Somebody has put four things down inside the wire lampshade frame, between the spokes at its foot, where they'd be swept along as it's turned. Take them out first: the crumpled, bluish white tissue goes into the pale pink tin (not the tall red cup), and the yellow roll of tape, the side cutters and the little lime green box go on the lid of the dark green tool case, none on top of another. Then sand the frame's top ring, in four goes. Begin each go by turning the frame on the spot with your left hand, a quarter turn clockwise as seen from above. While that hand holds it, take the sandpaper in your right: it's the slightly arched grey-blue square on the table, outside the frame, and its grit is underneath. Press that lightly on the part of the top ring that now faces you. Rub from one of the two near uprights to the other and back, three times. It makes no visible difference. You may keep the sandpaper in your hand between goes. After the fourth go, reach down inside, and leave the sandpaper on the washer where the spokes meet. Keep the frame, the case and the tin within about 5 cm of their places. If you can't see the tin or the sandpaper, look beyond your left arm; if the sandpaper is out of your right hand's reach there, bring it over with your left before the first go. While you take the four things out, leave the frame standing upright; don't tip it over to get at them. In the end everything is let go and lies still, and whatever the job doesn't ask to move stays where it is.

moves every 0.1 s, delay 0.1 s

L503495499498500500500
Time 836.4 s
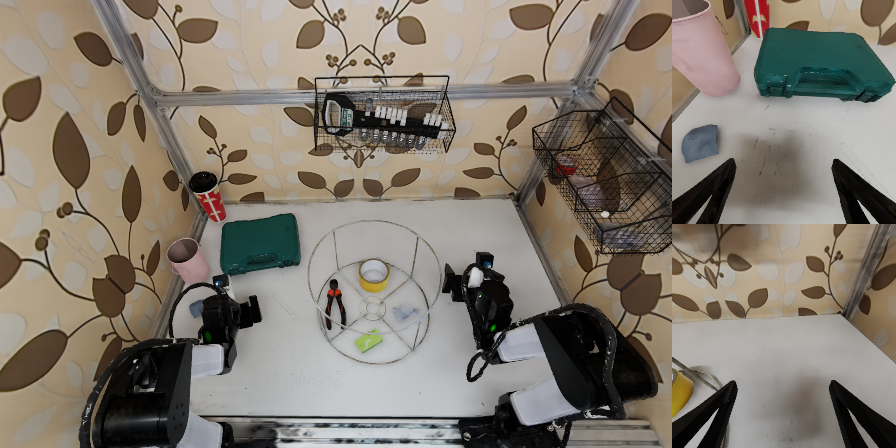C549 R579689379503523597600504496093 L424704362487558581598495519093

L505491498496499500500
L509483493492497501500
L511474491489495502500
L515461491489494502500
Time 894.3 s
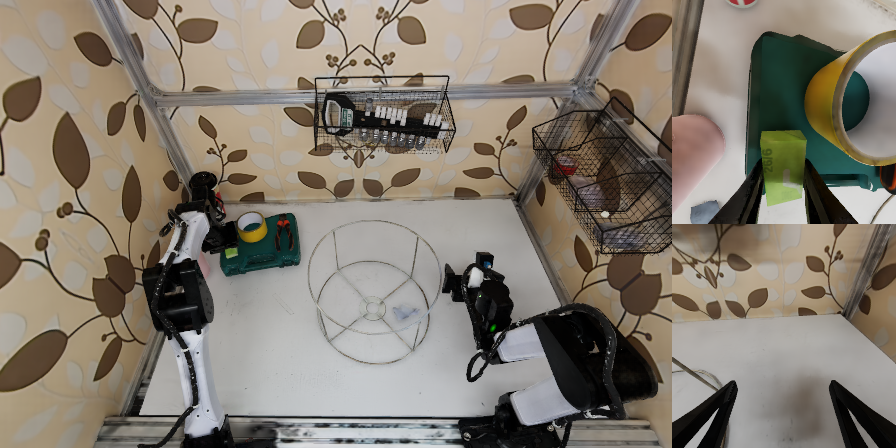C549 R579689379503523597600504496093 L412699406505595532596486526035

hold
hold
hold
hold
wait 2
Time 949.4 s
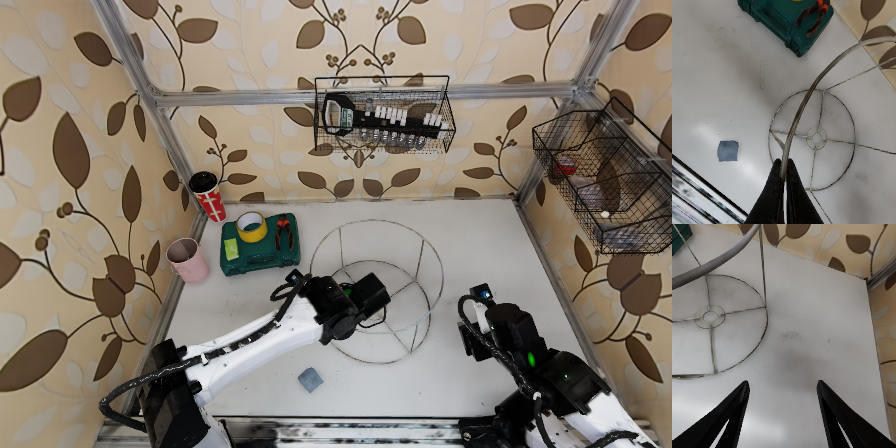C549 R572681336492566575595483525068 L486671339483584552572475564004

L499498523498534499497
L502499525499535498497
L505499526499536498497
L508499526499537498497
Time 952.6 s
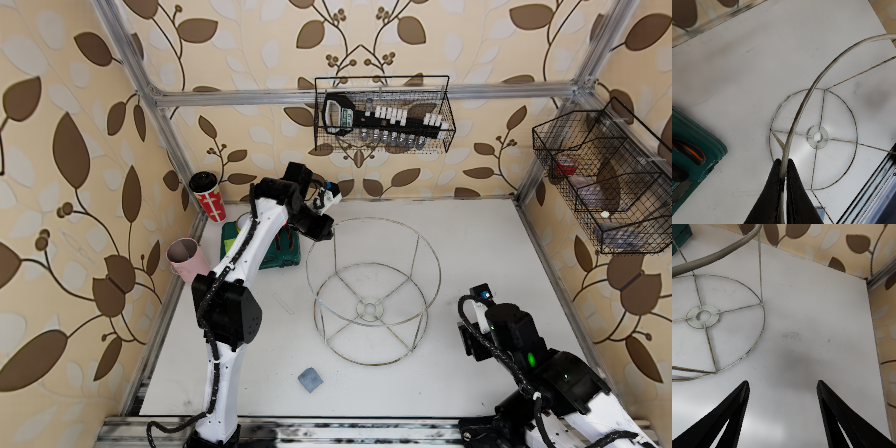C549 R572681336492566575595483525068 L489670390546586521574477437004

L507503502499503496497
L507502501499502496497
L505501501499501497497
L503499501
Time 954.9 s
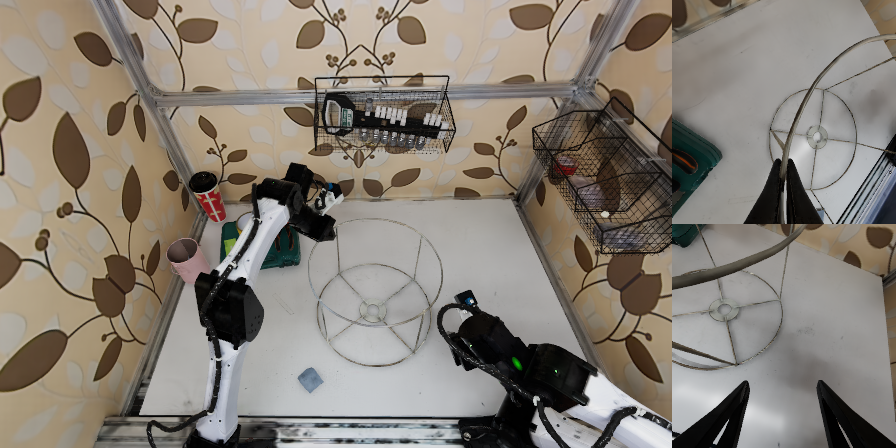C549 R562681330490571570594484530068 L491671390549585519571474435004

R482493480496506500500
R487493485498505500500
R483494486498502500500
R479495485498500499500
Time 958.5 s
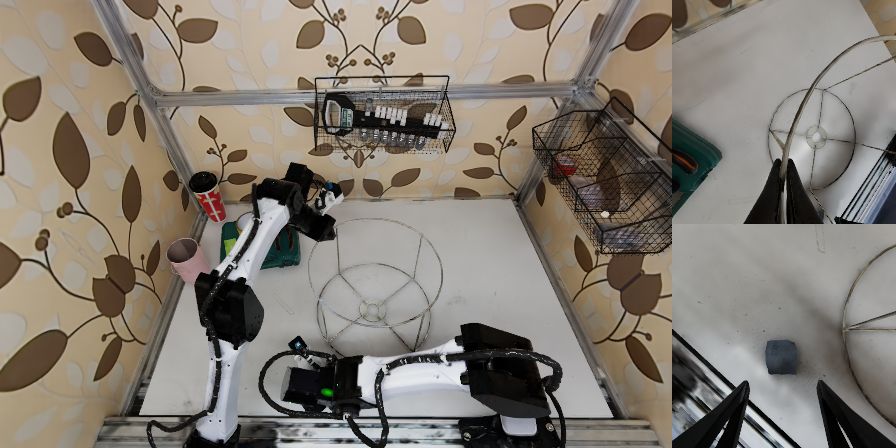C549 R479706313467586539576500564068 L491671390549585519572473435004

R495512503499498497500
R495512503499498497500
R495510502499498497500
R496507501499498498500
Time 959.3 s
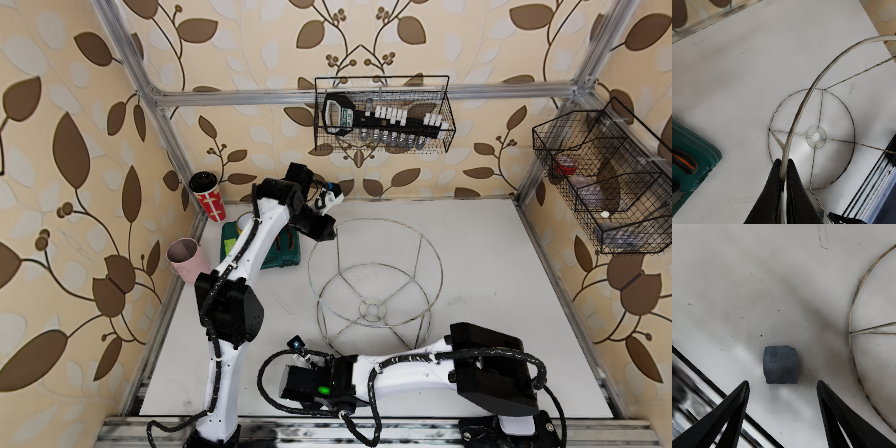C549 R478709314468586539577500564068 L491671390549585519572473435004

R500505500499499497500
R502504499
R502502499
R502501499
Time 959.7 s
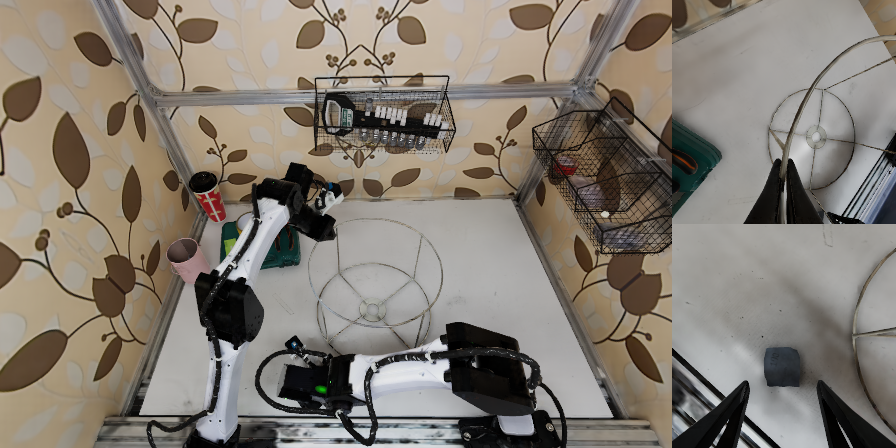C549 R477710314469587538576499565068 L491671390549585519571473435004

hold
hold
hold
hold
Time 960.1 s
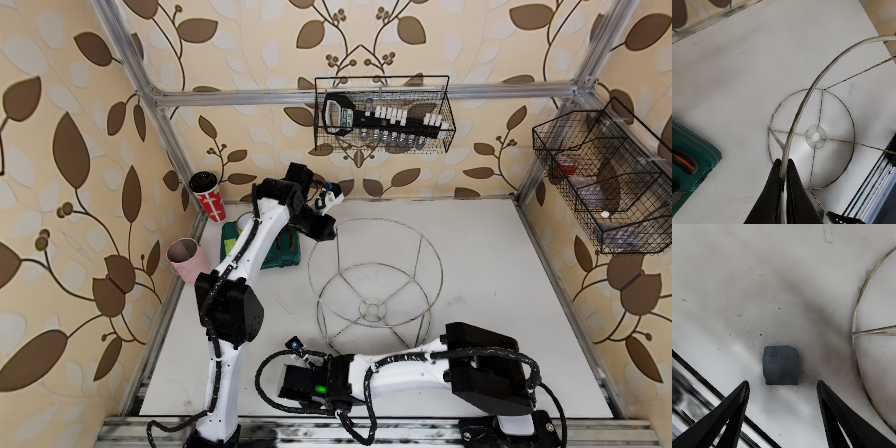C549 R478710314470588538576498565068 L491671390549585519571473435004

hold
R494502503500499502500
R488503505500498503500
R487507506500498503500
R488508506500499503500
R490508505
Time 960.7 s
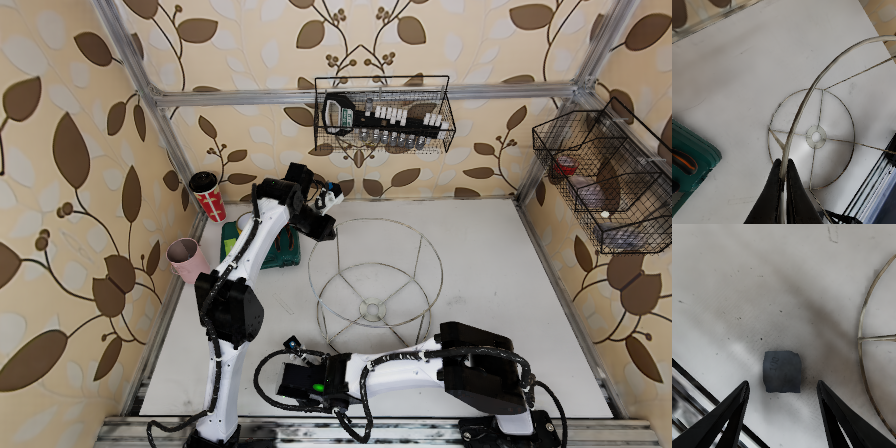C549 R476712315469588537575499566068 L491671390549585519571473435004

R492506504
R494505503
R495505503501500501500
R498506502
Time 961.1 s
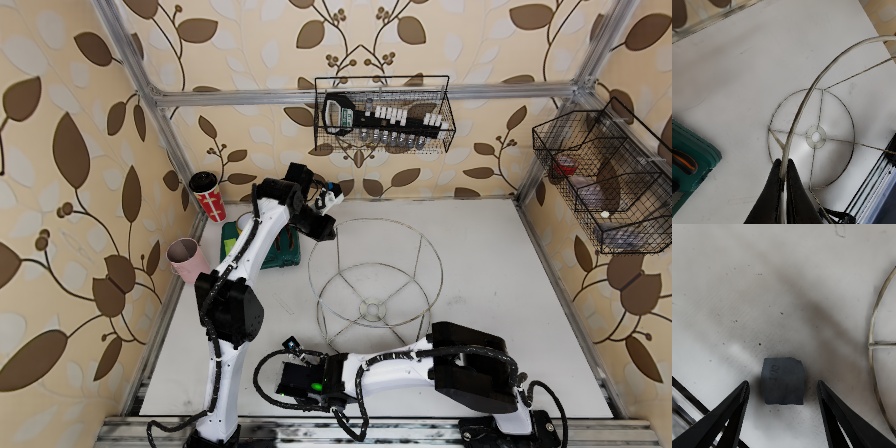C549 R475715316469588537575499566068 L491671390549585519571473435004

R499508502
R499504502
R499502502
R500502502
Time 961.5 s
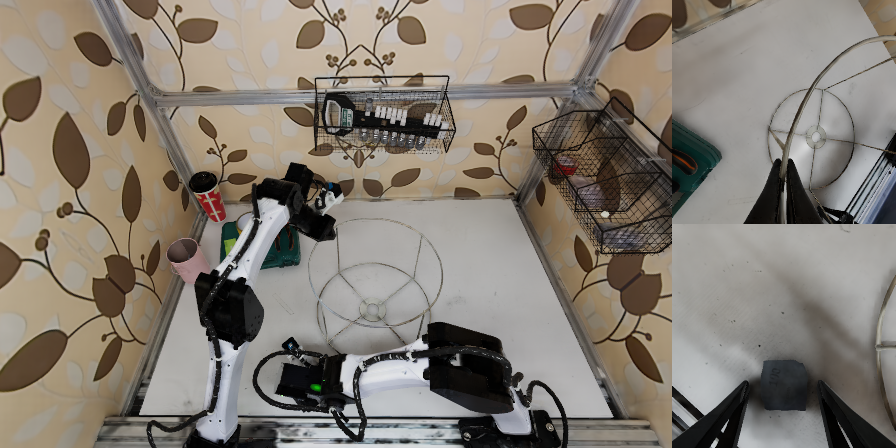C549 R474716316469588537575499566068 L491671390549585519571473435004

R501502502
R501502502
R501502502
R502502502
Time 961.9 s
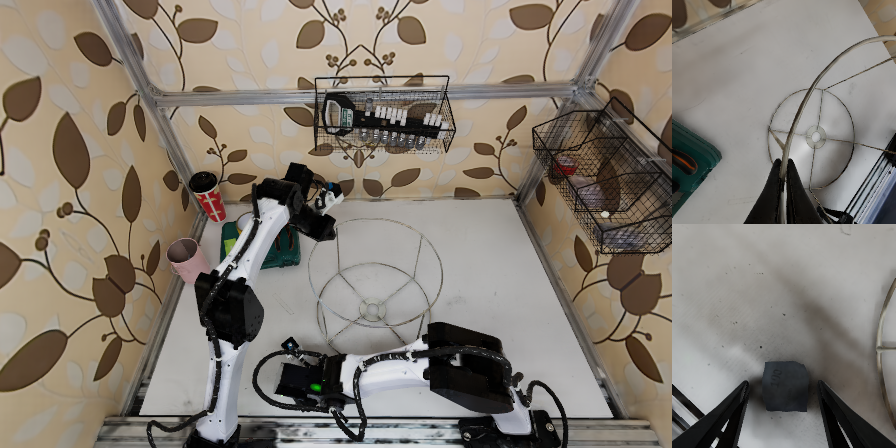C549 R474716316468587537575499566068 L491671390549585519571473435004

R503503501
R503502501
hold
hold
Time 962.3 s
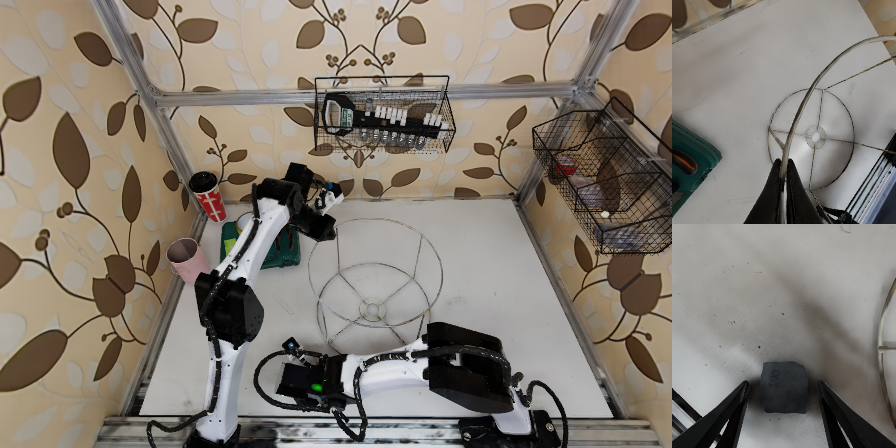C549 R474717316468587537575499566068 L491671390549585519571473435004

hold
R501500501500500499460
R501500501500500499460
R501500501500500499460
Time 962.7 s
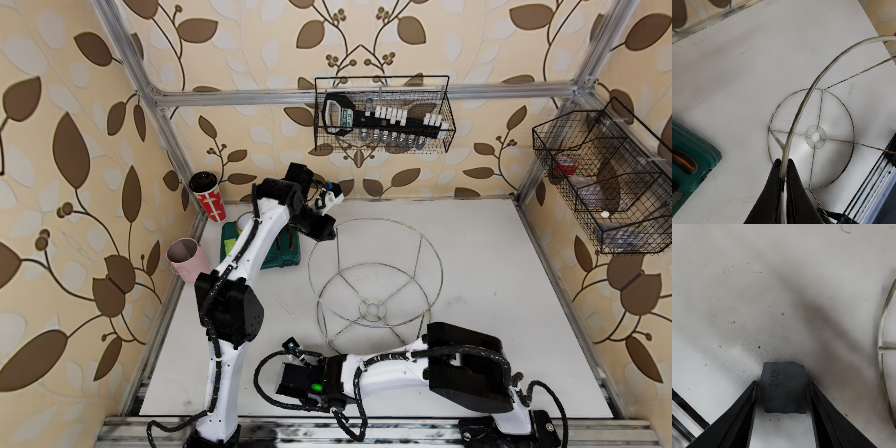C549 R474717316468587537575499566046 L491671390549585519571473435004

R500500500500500499460
R500500499500500499460
R500500499500500500460
R502493498
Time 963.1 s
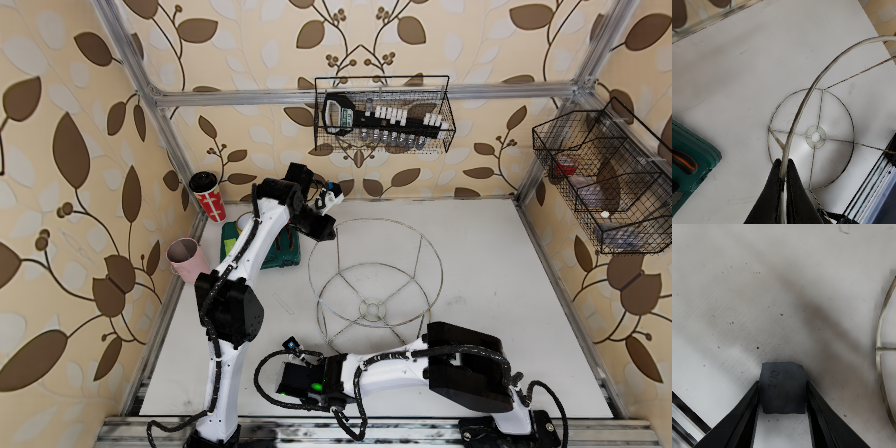C549 R474717316468587537575499566043 L491671390549585519571473435004

R503486497500499499490
R509473493500496497490
R514459491500492496490
R522441487502484498490
R524429484503478501490
R532429480502473501490
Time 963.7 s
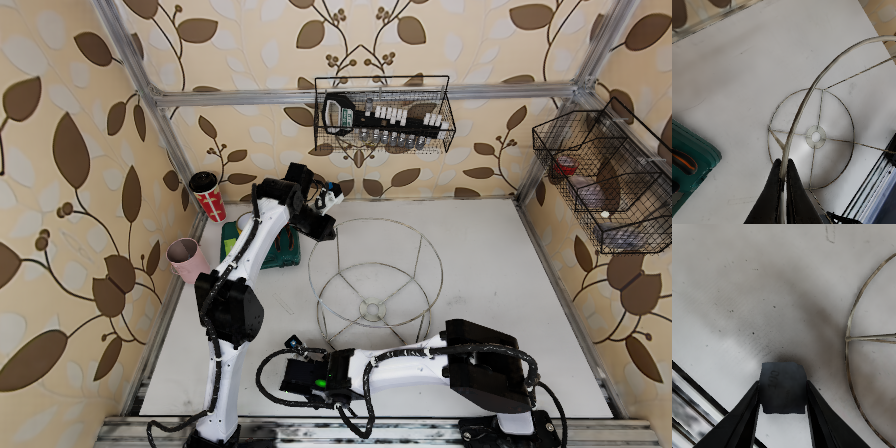C549 R480707315471588537570494571043 L491671390549585519571473435004

R538438477502470499490
R542446476501468496490
R544450476500468496490
R544449478500467497490
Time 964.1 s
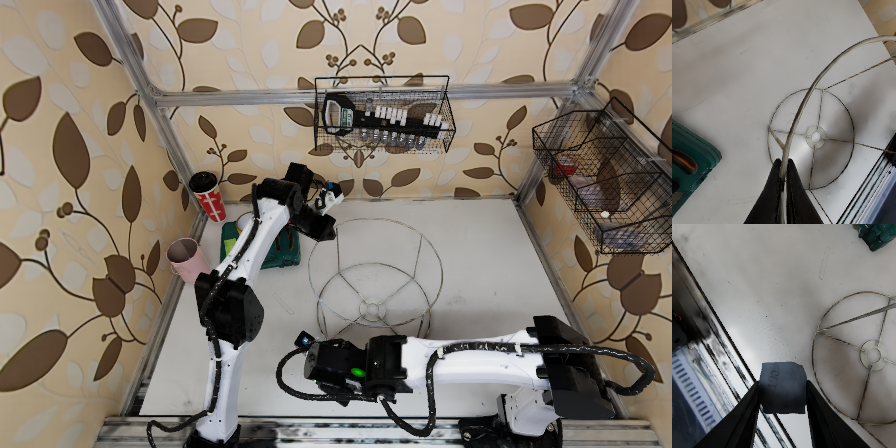C549 R490686311461586531549491587043 L491671390549585519571473435004

R545449479500467498490
R545452484499467498490
R543453485499467499490
R540455492499466502490
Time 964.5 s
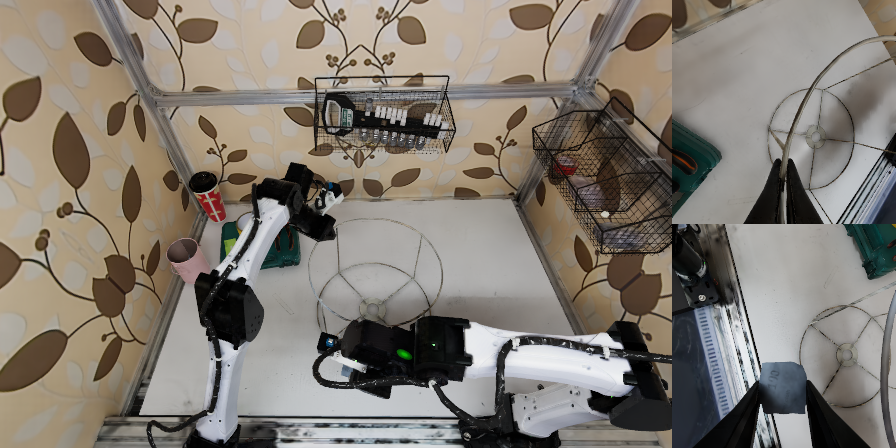C549 R503670308455587521523488597043 L491671390549585519571473435004

R540458495499465504490
R538467502499466505490
R534473505499466506490
R527479502499469506490
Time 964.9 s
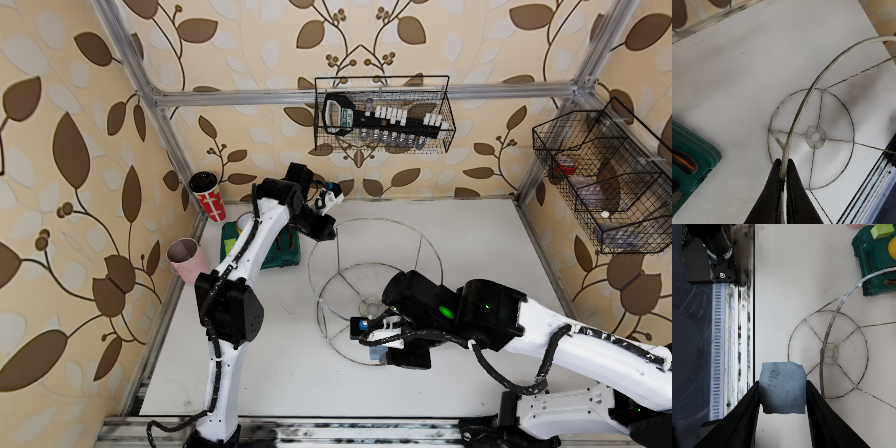C549 R516659314451587510499488599043 L491671390549585519571473435004

R524483503501470507490
R523486505502470508490
R524488510502470509490
R523493513502472508490
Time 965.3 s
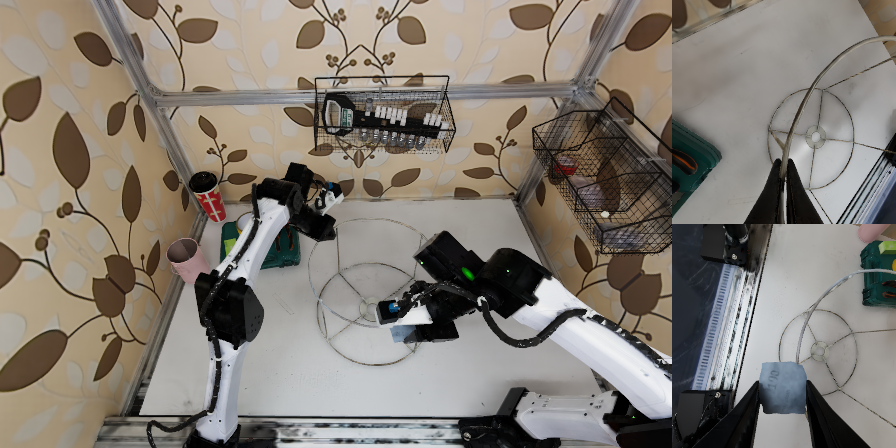C549 R527657322449586502480487597043 L491671390549585519571473435004

R519495509502473507490
R514496504501476507490
R510494501501480508490
R504492496500485508490
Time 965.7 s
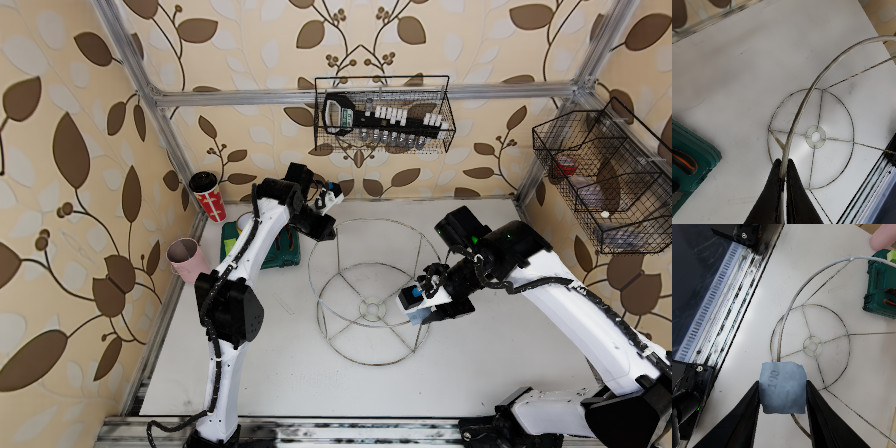C549 R535658331449586494463485592043 L491670390549585519571473435004

R502492495499490507490
R500492496498494506490
R500493498498496506490
R500494499497498506490
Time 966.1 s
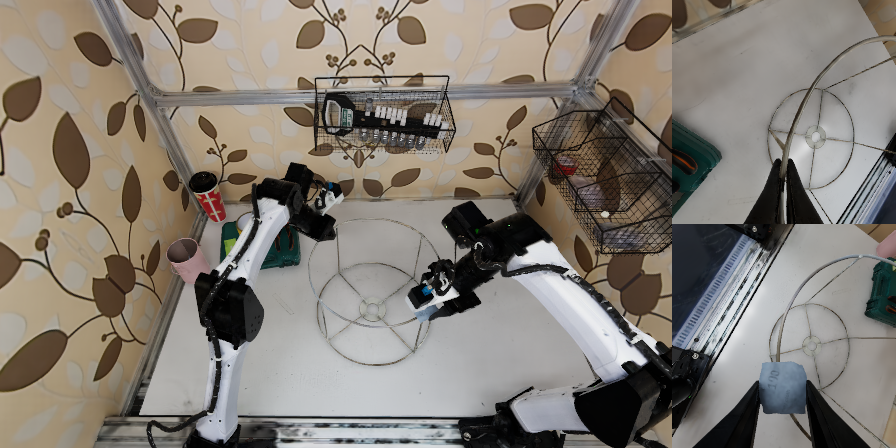C549 R538659333450586491456483588043 L491670390549585519571473435004

R499494498497499506490
R499493498497499505490
R498493498497499505490
R498493498497499505490
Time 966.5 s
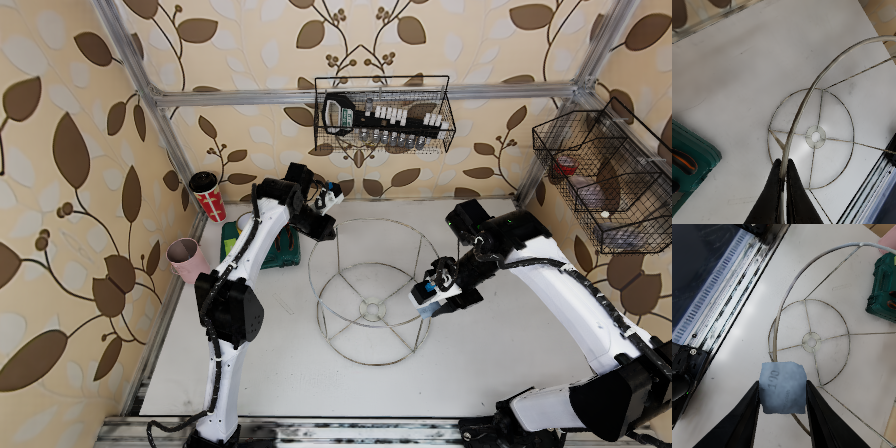C549 R540660335450586491456484589043 L491670390549585519571473435004

R497493496497499505490
R496491494497499506490
R495490493497499506490
R494490492497499506490
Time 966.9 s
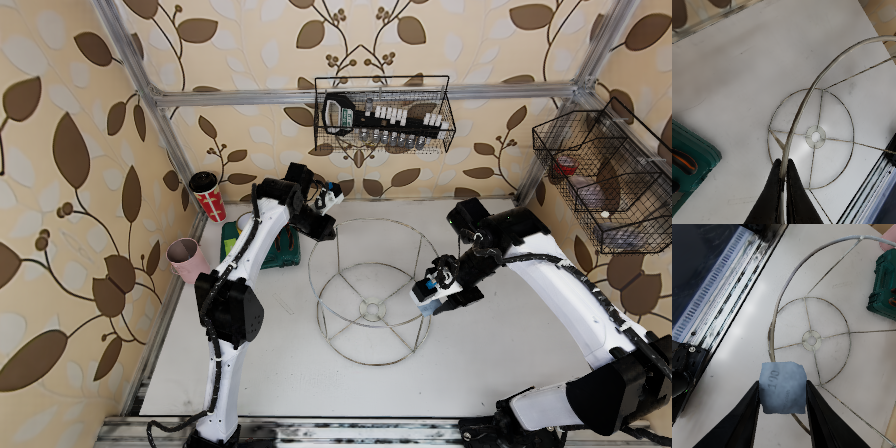C549 R541661336450586491456485589043 L491670390549585519571473435004

R494490492497499506490
R494491492497499506490
R494492493498500505490
R496494495498500504490
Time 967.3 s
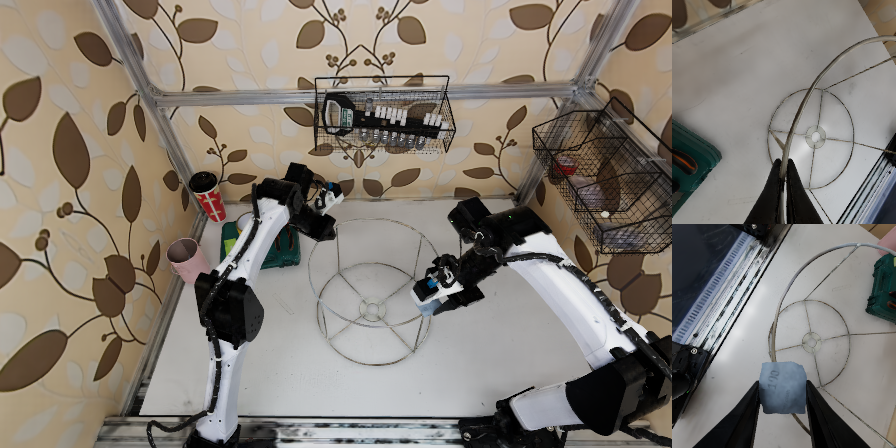C549 R540660335449585489456485589043 L491670390549585519571473435004

R497495497
R499497498
R500498499
hold
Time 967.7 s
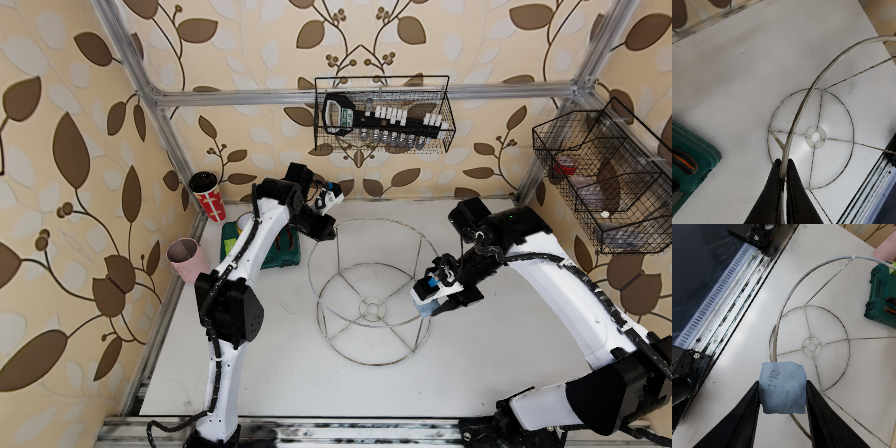C549 R539659334446583487456485589043 L491670390549585519571473435004

hold
R501504499
R501508499
R501509499
R500512500
